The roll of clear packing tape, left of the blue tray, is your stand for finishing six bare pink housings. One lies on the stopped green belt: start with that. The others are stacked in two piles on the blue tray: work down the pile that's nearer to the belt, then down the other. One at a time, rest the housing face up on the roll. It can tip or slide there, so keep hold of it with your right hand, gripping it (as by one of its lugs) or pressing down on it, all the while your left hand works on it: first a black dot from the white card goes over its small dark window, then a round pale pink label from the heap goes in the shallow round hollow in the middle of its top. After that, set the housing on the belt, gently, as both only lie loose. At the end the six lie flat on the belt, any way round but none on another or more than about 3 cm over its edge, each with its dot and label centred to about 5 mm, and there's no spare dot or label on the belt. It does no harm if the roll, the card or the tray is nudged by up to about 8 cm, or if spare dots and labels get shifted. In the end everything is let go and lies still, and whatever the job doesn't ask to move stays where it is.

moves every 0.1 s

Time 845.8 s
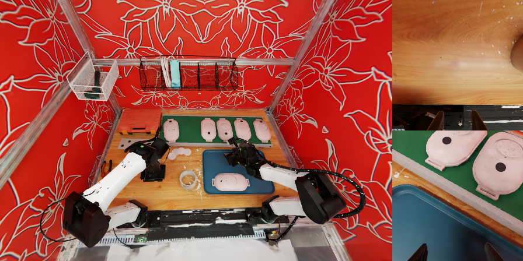C551 R553693368465563570585490552058 L459683321499600499600501503031

R510500461496467495500 L485507525502500501500
R502502467497472497500 L487506525
R499503469497475498500 L487506531505504500500
R499503471497477498500 L485505537507505500500
R503500472498478499500 L480506544507504500500
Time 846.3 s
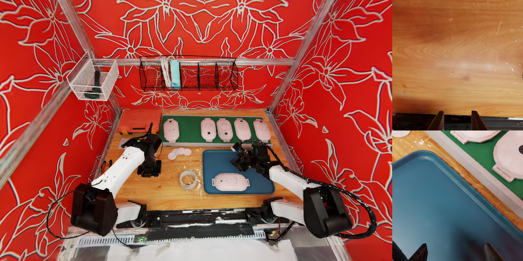C551 R559696359454570554569490572058 L452687329499600497600501507031

R500496479500482500500 L487502537507505500500
R499494481501482500500 L487501540508506500500
R499491482502481500500 L485501543509505501500
R503489484502481500500 L480503548508504501500
R499487488504484501500 L486501539508504501500
